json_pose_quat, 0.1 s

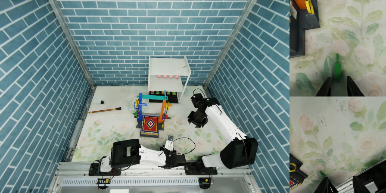R 233 -273 157, 0 -1 -100, -64 -77 1, 40. L 131 -105 27, 69 -18 -70, -26 -97 -1, 27. Camera -122 58 892, 63 -1 -78, -1 -100 0
{"right": {"position": [0.233, -0.273, 0.157], "rotation": [0.005, 0.939, -0.343, 0.002], "gripper": 0.040}, "left": {"position": [0.131, -0.105, 0.027], "rotation": [0.047, 0.914, -0.120, 0.384], "gripper": 0.027}}

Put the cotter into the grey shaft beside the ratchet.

{"right": {"rotation": [0.005, 0.939, -0.343, 0.001]}, "left": {"position": [0.136, -0.106, 0.015], "rotation": [0.053, 0.918, -0.115, 0.376], "gripper": 0.026}}
